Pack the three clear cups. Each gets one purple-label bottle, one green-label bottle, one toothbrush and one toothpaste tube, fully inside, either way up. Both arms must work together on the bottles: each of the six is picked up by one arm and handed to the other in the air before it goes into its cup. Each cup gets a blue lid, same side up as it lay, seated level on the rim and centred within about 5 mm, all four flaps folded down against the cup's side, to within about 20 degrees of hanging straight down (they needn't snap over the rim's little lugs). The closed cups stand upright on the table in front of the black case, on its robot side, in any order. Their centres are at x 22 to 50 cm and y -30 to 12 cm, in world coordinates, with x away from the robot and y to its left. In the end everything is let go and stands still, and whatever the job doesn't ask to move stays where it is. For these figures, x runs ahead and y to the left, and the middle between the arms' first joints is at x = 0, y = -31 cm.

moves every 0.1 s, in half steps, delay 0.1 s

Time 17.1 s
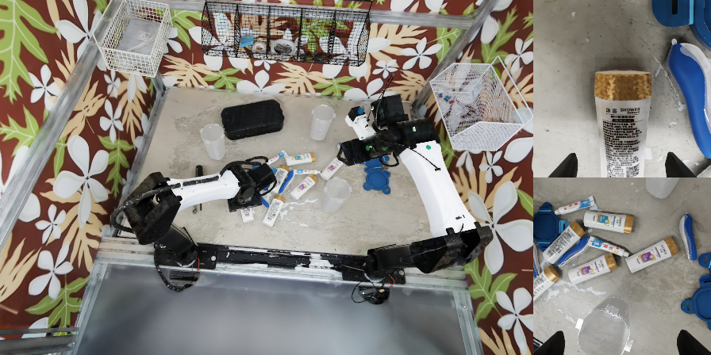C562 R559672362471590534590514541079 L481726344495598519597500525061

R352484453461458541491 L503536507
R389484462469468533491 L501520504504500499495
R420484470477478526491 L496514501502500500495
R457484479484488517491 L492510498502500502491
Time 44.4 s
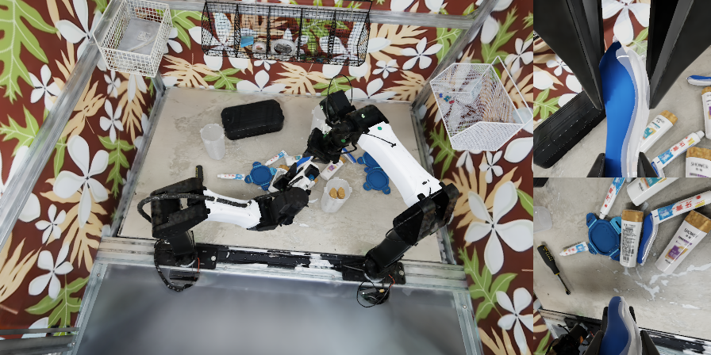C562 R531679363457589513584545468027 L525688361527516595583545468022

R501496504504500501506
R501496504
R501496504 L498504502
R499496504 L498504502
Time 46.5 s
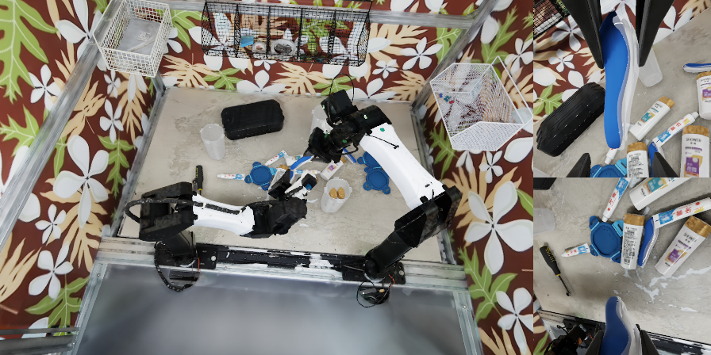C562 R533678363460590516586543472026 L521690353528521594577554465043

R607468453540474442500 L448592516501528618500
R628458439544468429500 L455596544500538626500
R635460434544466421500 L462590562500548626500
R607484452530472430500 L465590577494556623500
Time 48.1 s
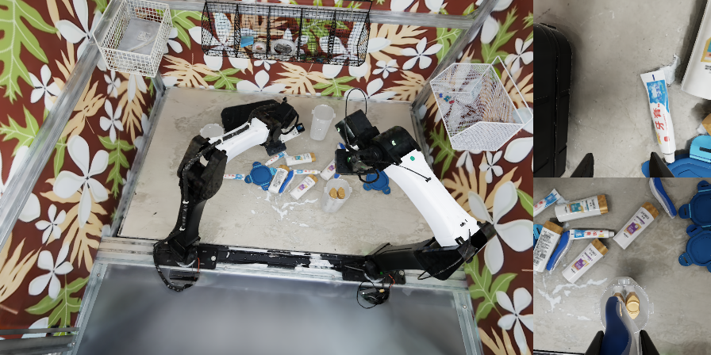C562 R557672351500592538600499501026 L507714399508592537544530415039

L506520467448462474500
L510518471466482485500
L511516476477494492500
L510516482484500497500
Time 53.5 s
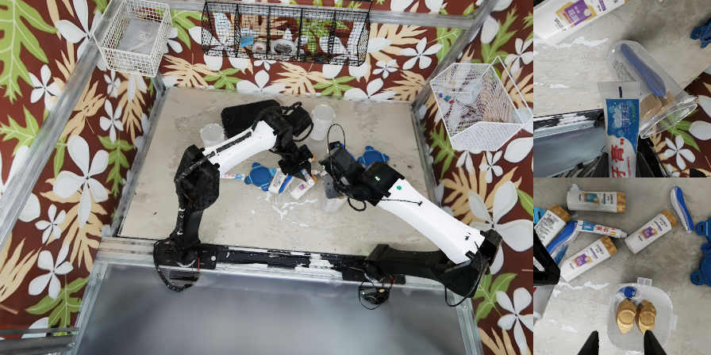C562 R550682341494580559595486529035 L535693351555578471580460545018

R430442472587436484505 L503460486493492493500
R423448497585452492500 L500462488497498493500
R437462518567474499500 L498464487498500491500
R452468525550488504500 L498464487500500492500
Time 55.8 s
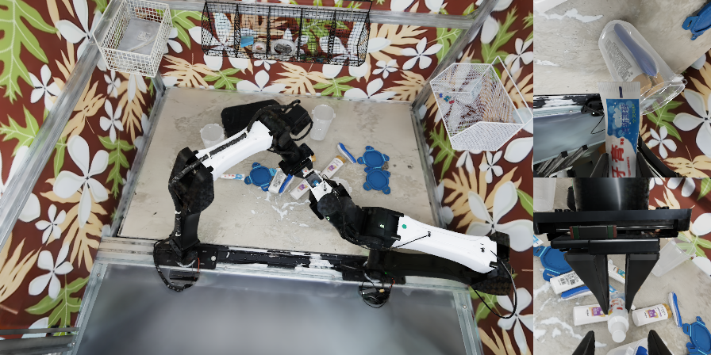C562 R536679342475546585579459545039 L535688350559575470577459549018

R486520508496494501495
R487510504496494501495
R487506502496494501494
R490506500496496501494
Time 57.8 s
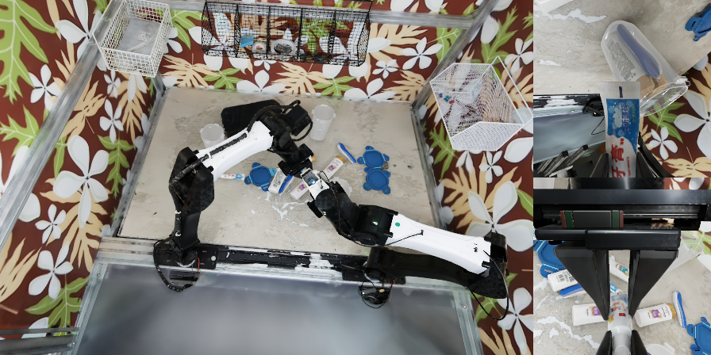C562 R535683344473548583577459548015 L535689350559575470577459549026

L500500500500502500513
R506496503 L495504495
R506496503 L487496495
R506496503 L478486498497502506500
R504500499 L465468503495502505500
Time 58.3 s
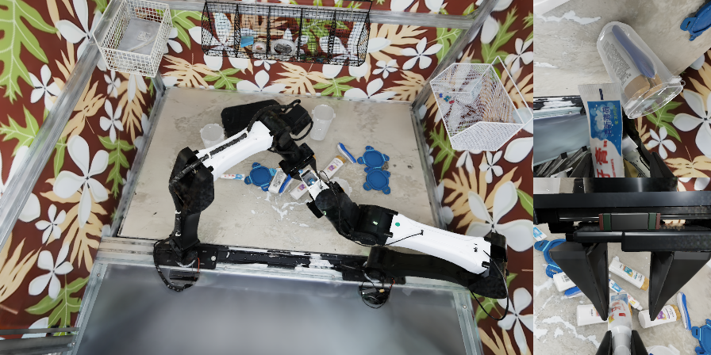C562 R535682343472548583577460549015 L535688350559575471577458548039

R506504499498504498500 L453450509495502503500
R518500503489510502500 L453450513
R529498508478516506500 L457460510497502504500
R551476522460532515500 L470476496495502503500
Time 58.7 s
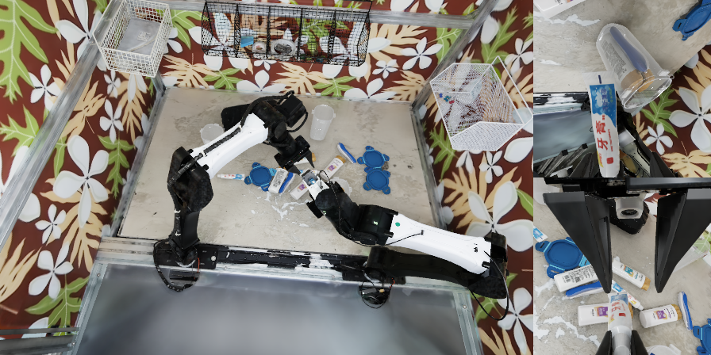C562 R535682344473550582579463549015 L531681354560575472576457548039

R569462534445548522500 L481486492495502503500
R586462529428562523500 L485492491495502503500
R595478512414566522500 L487492493
R601512483404560512500 L489492494
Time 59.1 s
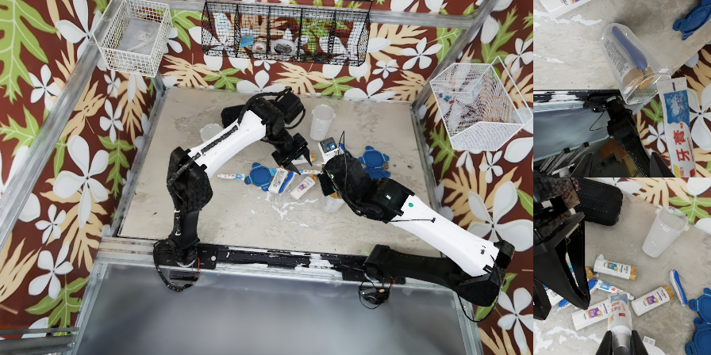C562 R546668355486565575595488528015 L530681353559575471577458548039

R602534459399554507500 L489492494
R579546448416538502500 L491492496
R557540450435526500500 L492494498
R533532454456512498500 L496496499
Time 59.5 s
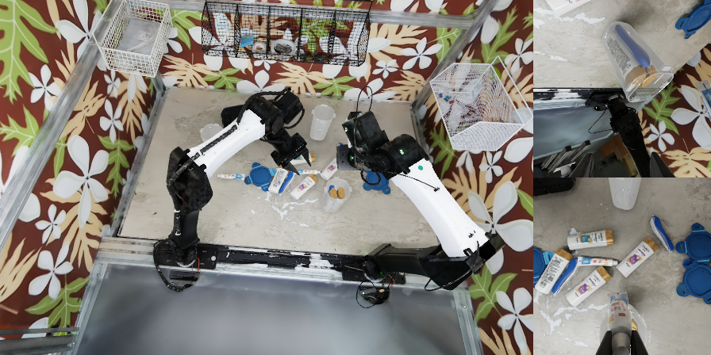C562 R559669356498587549600501504015 L529680353559576471577459548039

R517522463472504497500
R512516472480502496500
R510514478485502495500
R511512484489502494500
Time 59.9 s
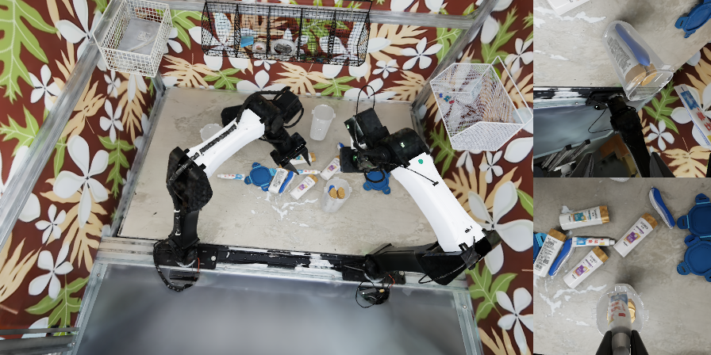C562 R559670353497591542600502504015 L528680353559575470577459548039

R511510486489502494500
R510508490491502494500
R507506493494502497500
R505504495
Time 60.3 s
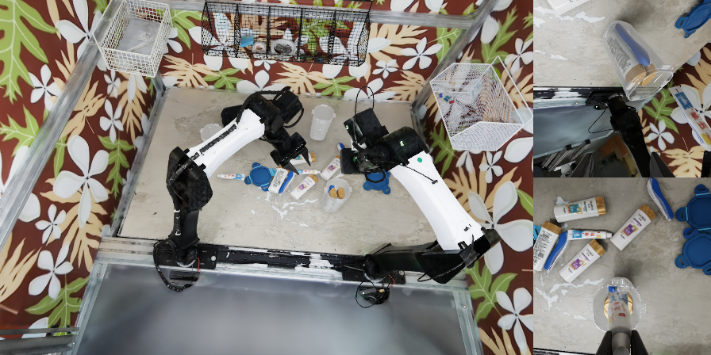C562 R560671351499592538600500503015 L528680353559575470577459548039

R503502496
hold
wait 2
R503502496494500497500 L493496515505504495500
R505506493489500494500 L486492530512508490500
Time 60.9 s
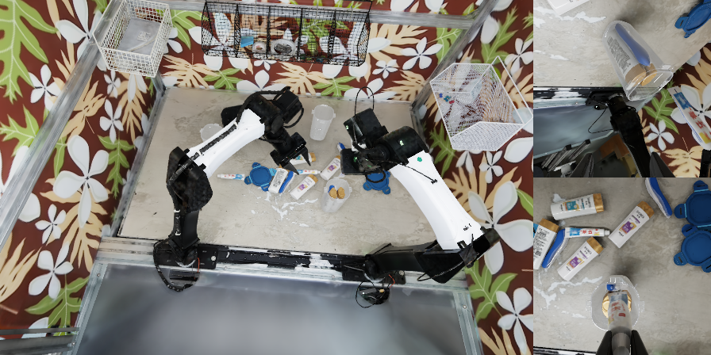C562 R561671351499593537600500503015 L528679353559575470577458548039

R505514497485500491500 L458480567528514483500
R502520502482500490500 L435470595543518480500
R499528506485500493500 L399460601560528483500
R499534506491500494500 L374456592574540488500
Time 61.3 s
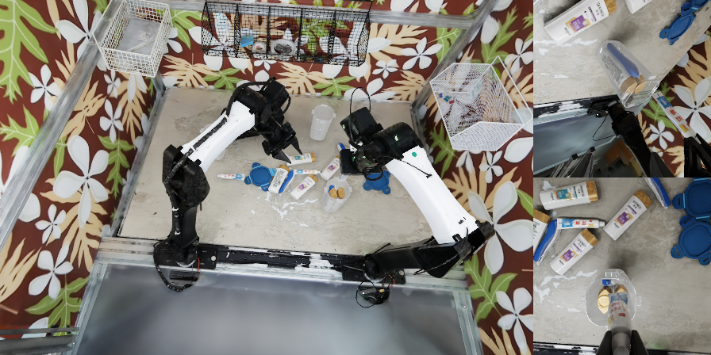C562 R561674351504595530600495502015 L519676367564574480575445537039

R499532504 L349456564586550496500
R500534502 L332448545595554502500
R501522506 L321446529602556508500
R502512511502498500500 L318454524603556514500
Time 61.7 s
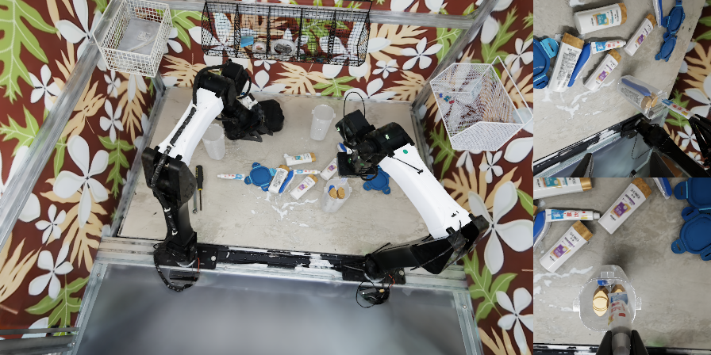C562 R561680351506596526600493502015 L493669378565576499576435499039

R504504513 L330470524598552521500
R506504513 L342478526593550524500
R502508511 L384486520573542522500
R500514508 L418488515555532519500
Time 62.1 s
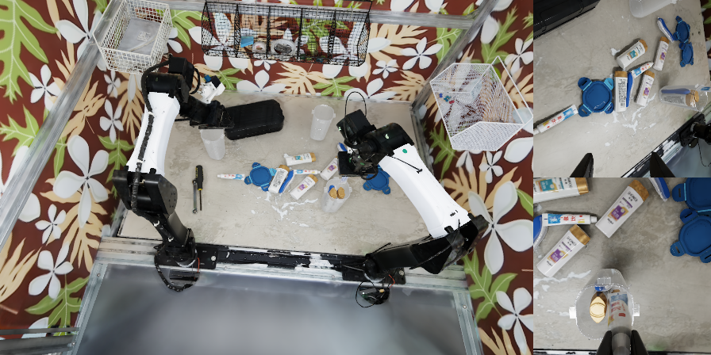C562 R563680352506596527600494501015 L466664383560577522577451460039

R497522506502496502500 L462492507534522513500
R497528506 L485494501521514508500
R495534505 L496494499513508505500
R495534507506498501500 L496494499509504504500
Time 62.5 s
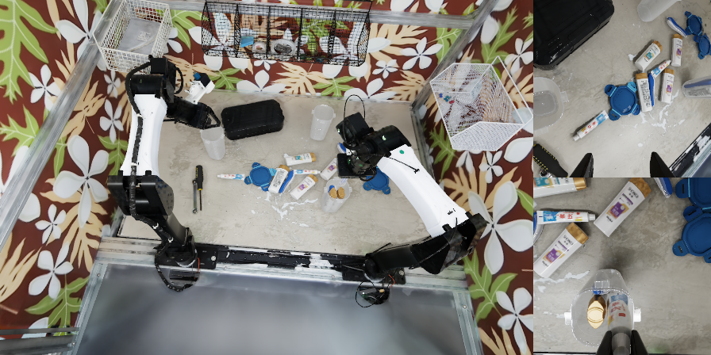C562 R563684352506597526600494501015 L462664383559576525575458449039

R491542506507498503500 L496494499507502503500
R489548506507498503500 L496492499508502502500
R489554506507498503500 L496494501508500502500
R488556508508498502500 L498496502
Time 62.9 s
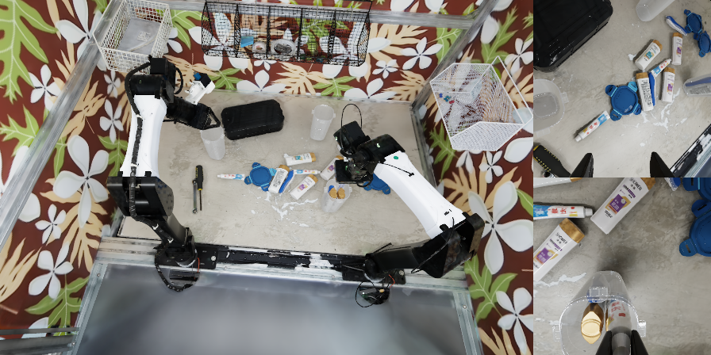C562 R563693351506597525600494501015 L461664383559576526575460447039

R488550508506498501500 L497498504
R489544506506498501500 L499500504
R493530507506498501500 L499502504
R493522503
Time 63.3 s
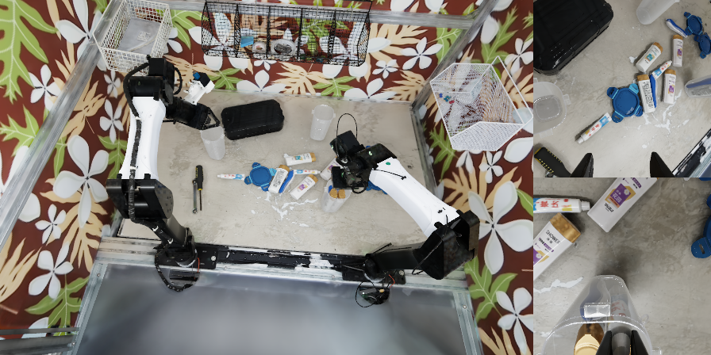C562 R562701351506597525600494501015 L461663383559576528575461446039

R495510503504498501514
R496504501504498501510
R496500499502498498505
R498500498
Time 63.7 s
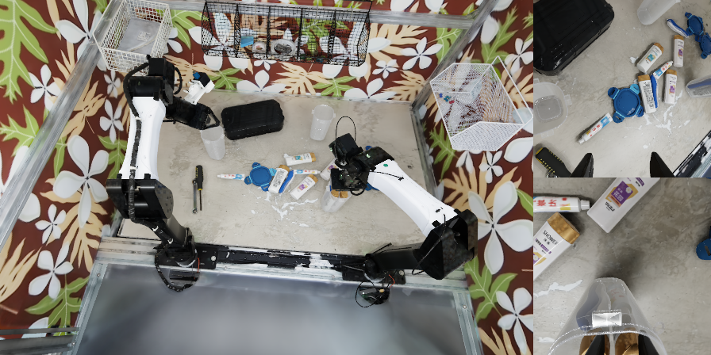C562 R562703351505597526600494501025 L461663383559576528575462446039

R499492494
R502484492500498498500
R503464493
R503442494500500498500
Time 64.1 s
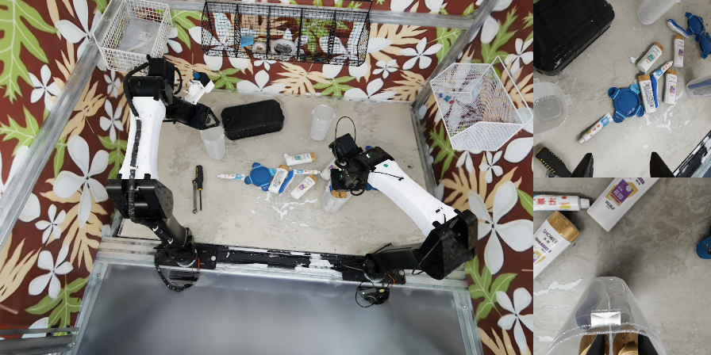C562 R562702351506597524600494501025 L461663383559576528575462446039

R495426503503502496500
R493426507505506495500
R470456517505512487508
R452484527504518480508
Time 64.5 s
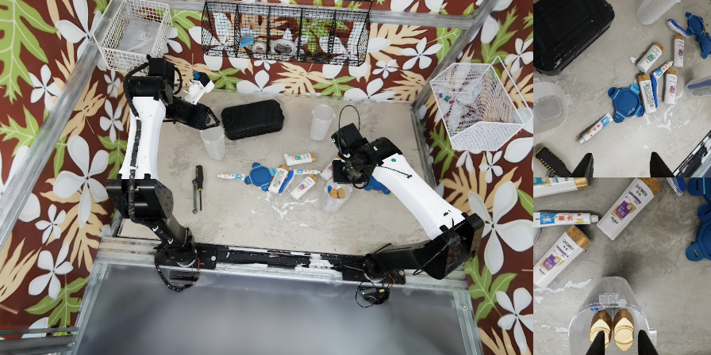C562 R560690353505595530600495498028 L461663383559576528575462446039

R427516541505526476515
R417530551509534475511
R415544549516548481515
R416552543521560488510
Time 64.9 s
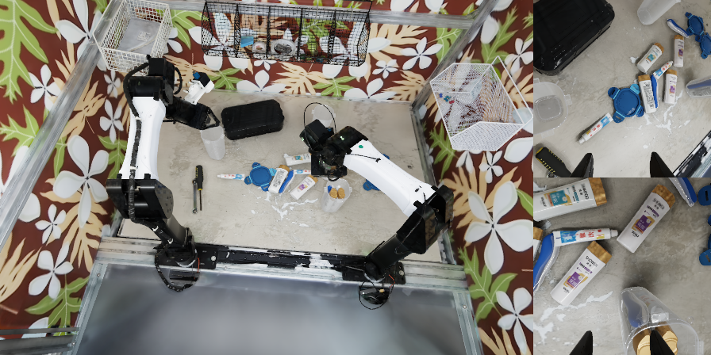C562 R544695360517594529598486488046 L461663383559576528575462446039

R436568524522574500511
R449578512527582509506
R467582500528586516505
R477584492527584517500
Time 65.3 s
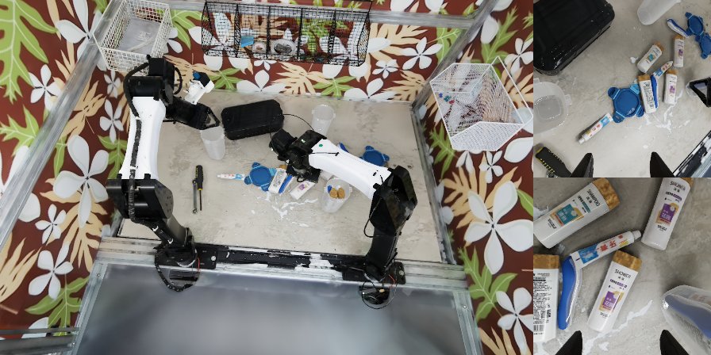C562 R533706362525592529588491453057 L461663383559576528575462446039

R490572488520566510500
R496556489515546505500
R499532496510526500500
R504520499507514495500
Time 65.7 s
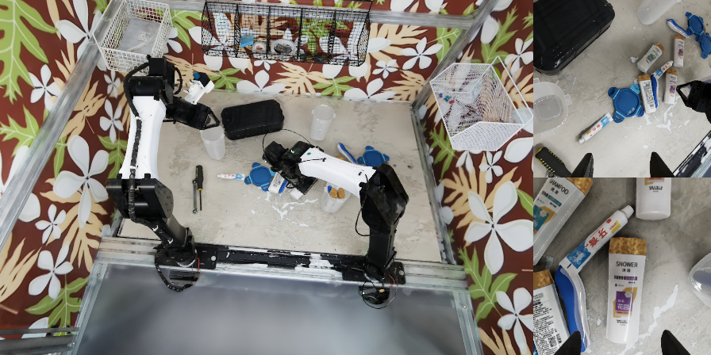C562 R531714360527592528573500432058 L461663384559576528575462446039

R506514499503506493500
R509514498502502490500
R509514496502500488500
R509514496500498488500
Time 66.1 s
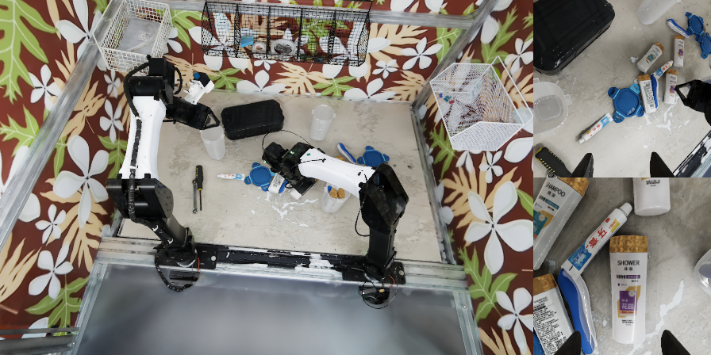C562 R531715361526592529569503428058 L461663384559576528575462446039

R509512496500498490500
R507508497500498492500
R507502497
R504500499
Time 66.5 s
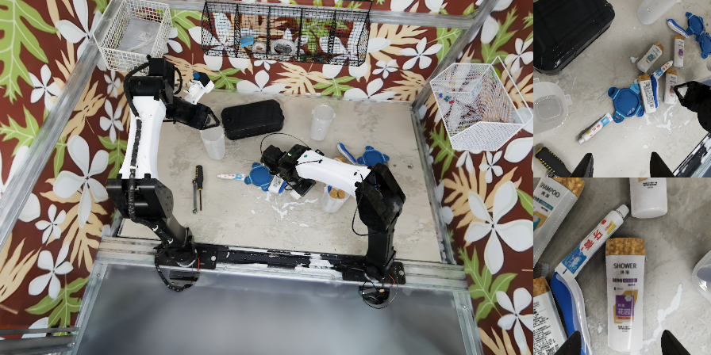C562 R532716361530591530570501429058 L461663384559576528575462446039

hold
hold
R503500496
hold
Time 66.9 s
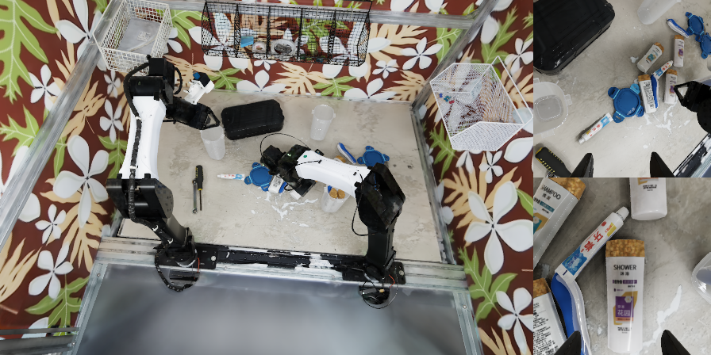C562 R532716360530590530570500429058 L461663384559576528575462446039

hold
hold
hold
hold
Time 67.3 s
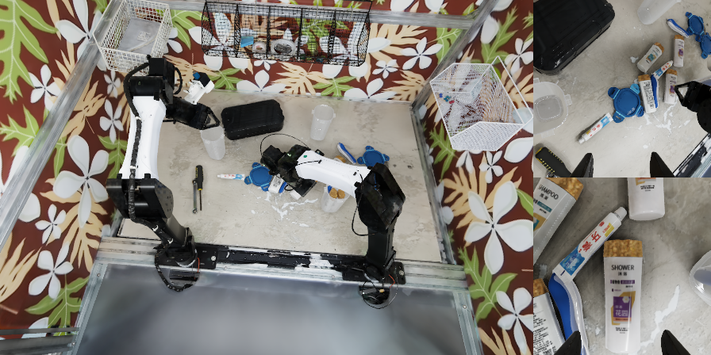C562 R532717360531590530570499429058 L461663384559576528575462446039

R498512502500500502500
R495522505501502504500
R497548507 L500500498500500500508
R494566511503502507500 L500500498498500500508
R494574511503502507500 L500500498498500500505
R491568513505502507500
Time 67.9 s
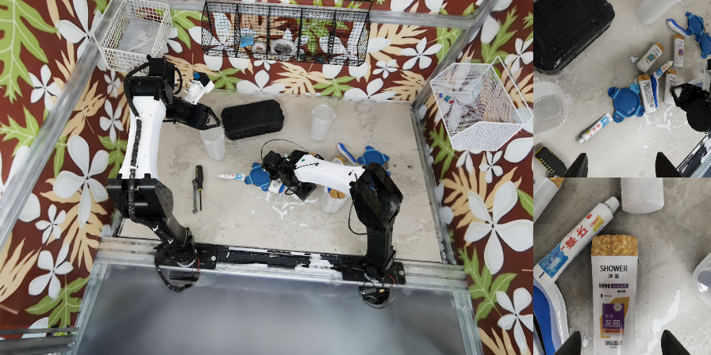C562 R534726359533590528570496429058 L461663383559576528575461447047

R489546514504502509500
R489528514504502509500
R489512514505502507495
R492506511503502507495
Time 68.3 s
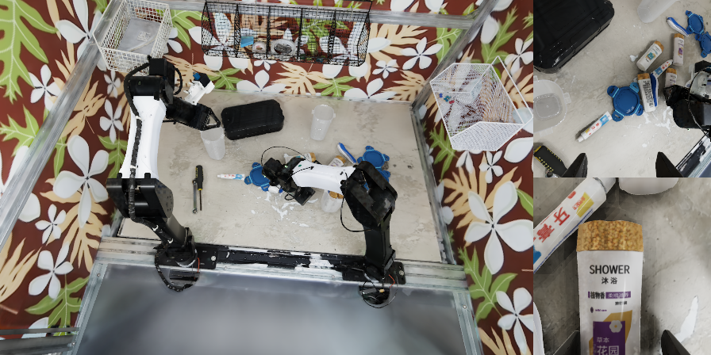C562 R534732359532590529570497429057 L461664383559576527575461447048

R494504509503502505491
R497502507501502504491
R497502507501502504491
R499502506501502504491
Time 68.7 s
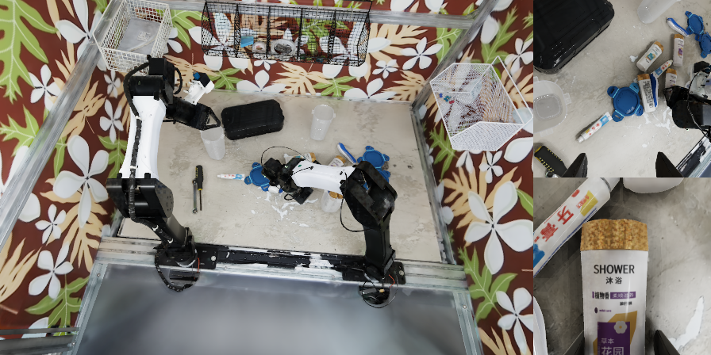C562 R533732359532590529570498429045 L461663383559576527575461447048

R500494502500500502491
R504486499498500500491
R504462501498500500491
R502440500498498500495
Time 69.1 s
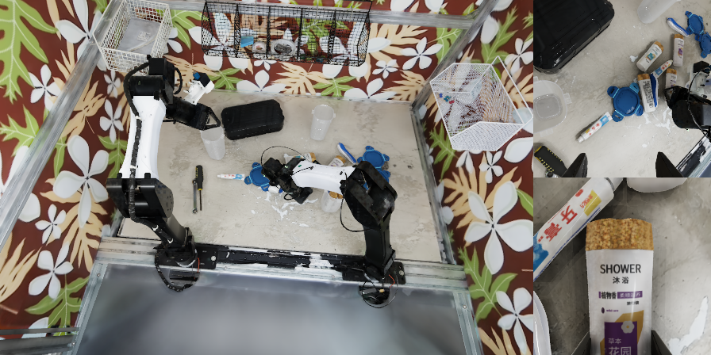C562 R533732359532590529570498429039 L461663383559576527575461447048

R479414516509486508495
R455396530521474516495
R423384540540448526506
R395380549553428533500
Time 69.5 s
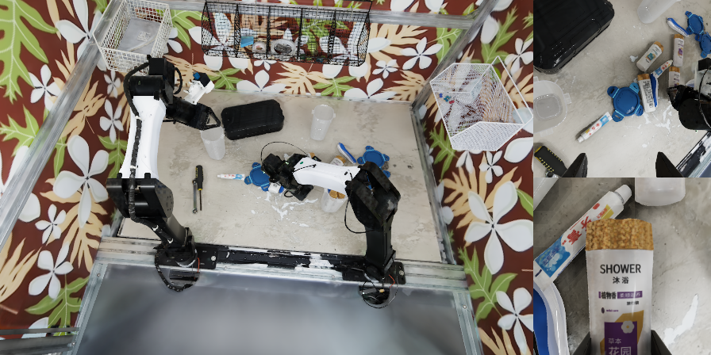C562 R531725361528590532574501433039 L461663383559576527575461447048

R365384553568406536500
R350388559577396535500
R338384566587390533500
R325368570597386535500
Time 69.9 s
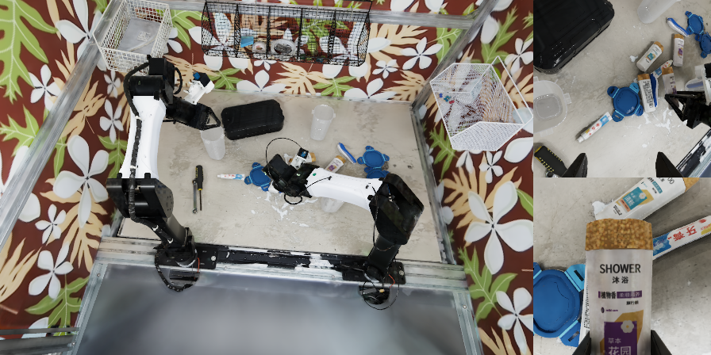C562 R516716365492579560595525480039 L461663383559576527575461447048

R318352567608384533500
R317334562616384533500
R321324559627388529500
R331330551634394522500
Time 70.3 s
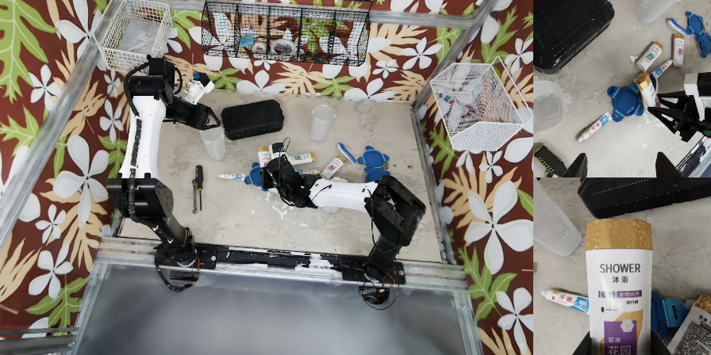C562 R493707373448550570586528543039 L461663383559576527575461447048

R354342539635408516500
R364336529635416516500
R392336520612436520500
R420348511589454523500
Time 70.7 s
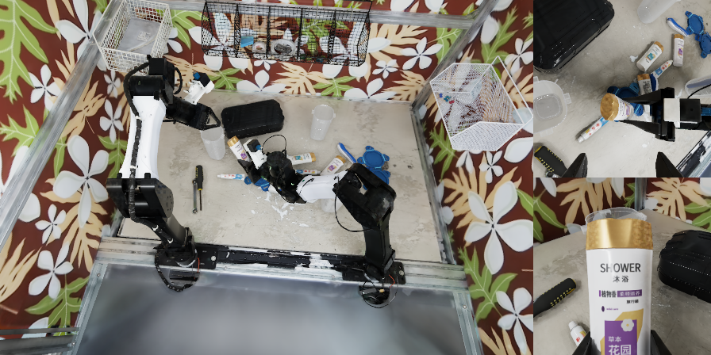C562 R475702381422520559560497580039 L461663383559576527575461447048

R455374499561472522500
R473398495543480521500
R483416493531486518500
R487424495525490517500
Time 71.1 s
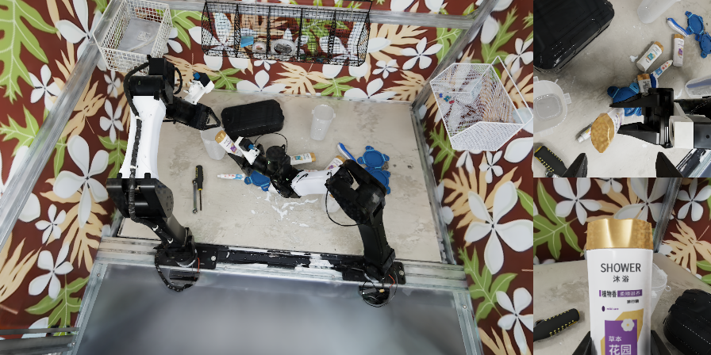C562 R470696382416509554552484584039 L461663383559576527575461447048

R488428498521492518500
R488428498519492518500
R490434498517494518500
R494448499513496515500
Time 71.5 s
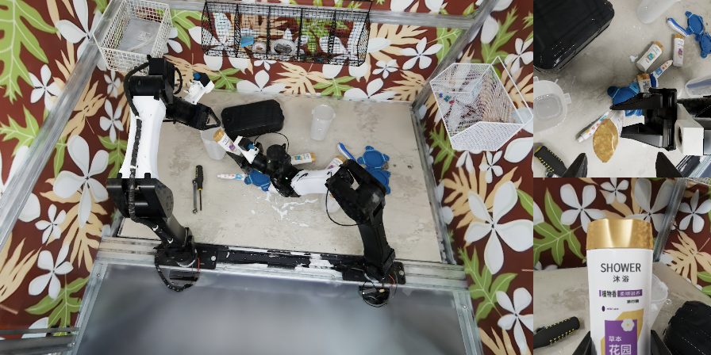C562 R469692382415504552551482584039 L461663383559576527575461447048

R498468498508498510500
R500482498505500505500
R502492500
hold
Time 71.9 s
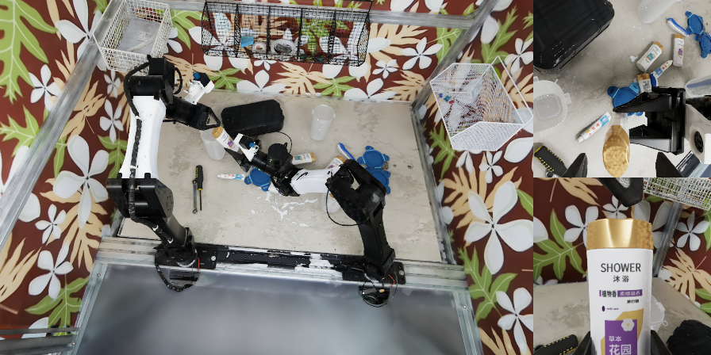C562 R469686381414497551550480584039 L461663383559576527575461447048

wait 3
L504508503504500501500
L507516507
L513536505
L518546499
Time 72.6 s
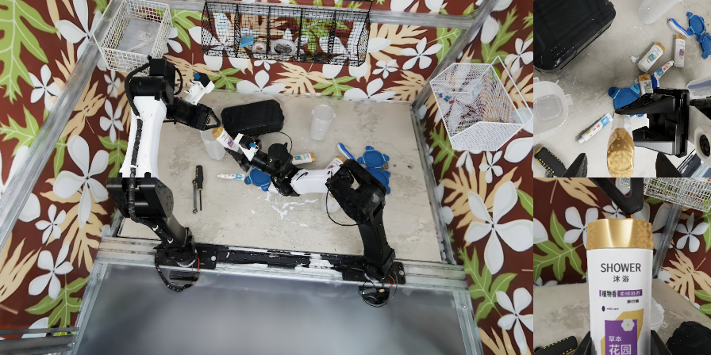C562 R469686381414497551550480584039 L461665384559576527575461447048

L522540494506500501500
L517522495510500502500
L508504500512498502495
L502498500509498504495
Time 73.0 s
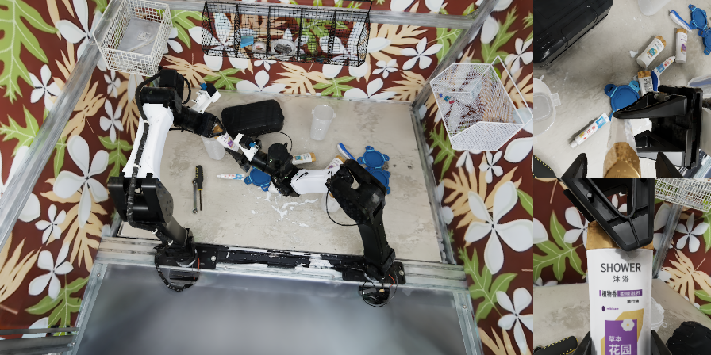C562 R469686381414497551550480584039 L465673383560576526574459447046

L498498500507500503491
L499500496505500505491
L499500496505500505491
L499500496505500505491
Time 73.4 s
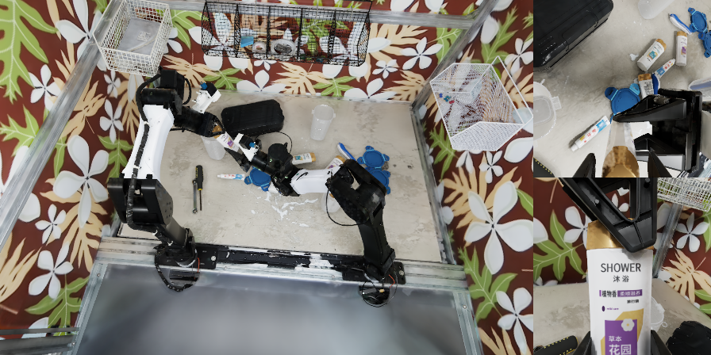C562 R469687381414497551550480584039 L465672383560576527575460447033

L499500496504500503491
L498498498504500503491
L501498496500500500491
L501498496500500500491
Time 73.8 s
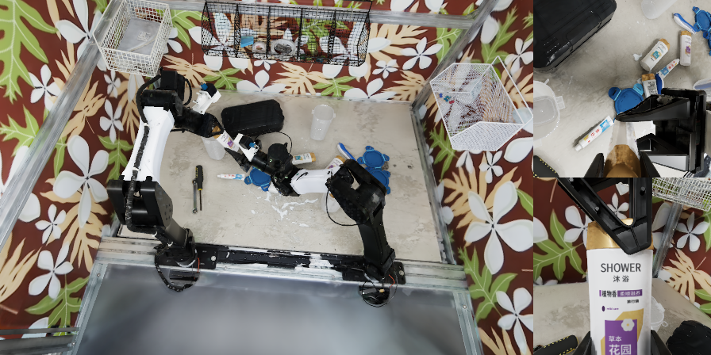C562 R469687381414497551550480584039 L464673383558576528576462447024

L501498496500500500495
L501498496500500500495
L501498496500500500495
L501500496498500500506
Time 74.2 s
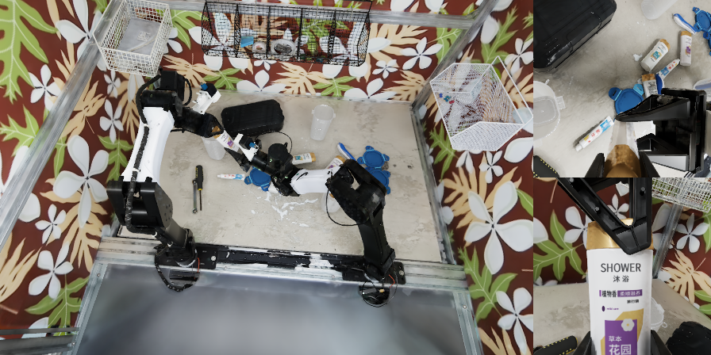C562 R469686381414497550550480584039 L464672383558576529576463447024

hold
hold
R502502502498500500522
R500502502498500500522
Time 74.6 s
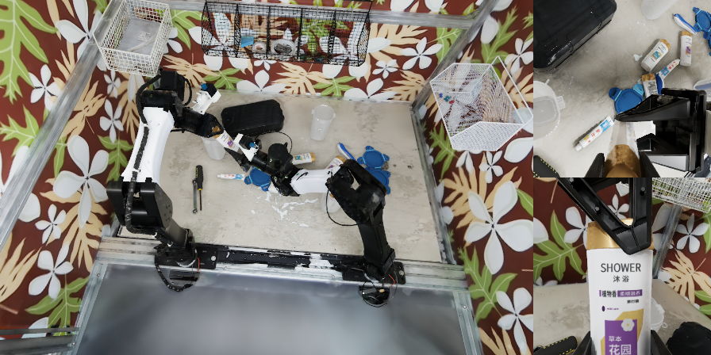C562 R469686381414497551550480584046 L464672383558576528576462447024

R502500500498500500514
hold
R511498494 L499498504
R523498488 L501498504
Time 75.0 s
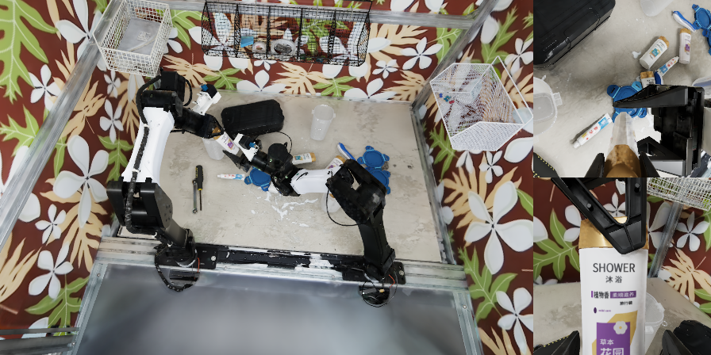C562 R469686381414497551550480584060 L464673382558577527576462447024

R545514476486504499500 L499500504
R561522469476506499500 L497502504500498500500
R568532464451518501500 L486500511500492510500
R567540468431528501500 L475498522498488520500
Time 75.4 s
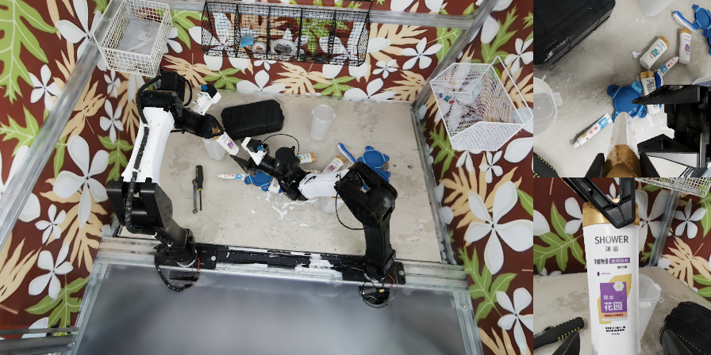C562 R478689376416505554553489584060 L464673382557577528576462448024

R561554471407542498495 L459484543497476536500
R557572470389554495495 L447474565495468548500
R551592459380564487494 L440482578493462558500
R553606455376572480500 L432498578490460563500
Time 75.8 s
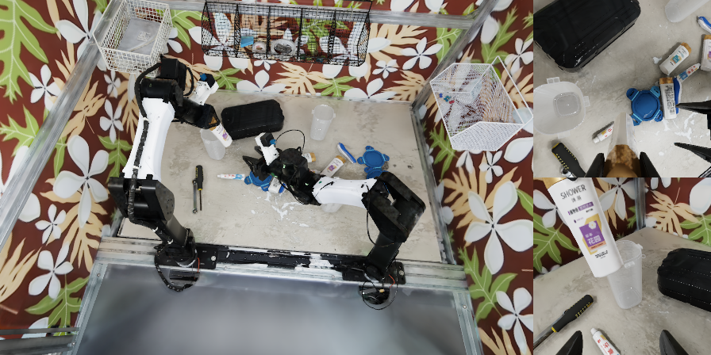C562 R487692372429531563570525567055 L460666391539585536587478456024

R562608455381580473495 L440514560489466555500
R573610449386586466500 L448522545491474545500
R581614440392590457500 L463522521492482529500
R584626433392590447500 L477516514495490517500
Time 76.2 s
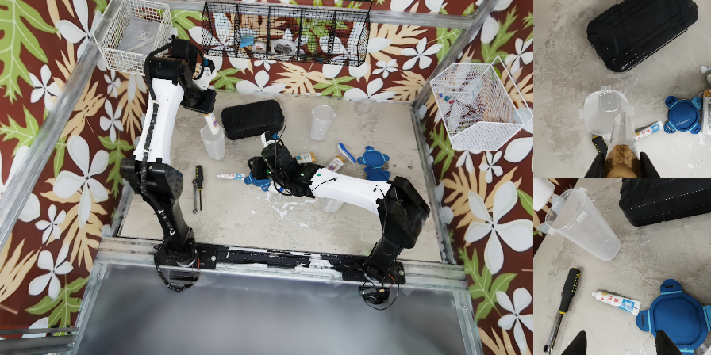C562 R492696368455568559588543517050 L454666399516591537594497467024

R590634426398586437500 L486510509496494509500
R597626419403580430500 L490510510499496506500
R585600431426560439500 L491512513497496506500
R568574444446542451500 L493514513497496506500
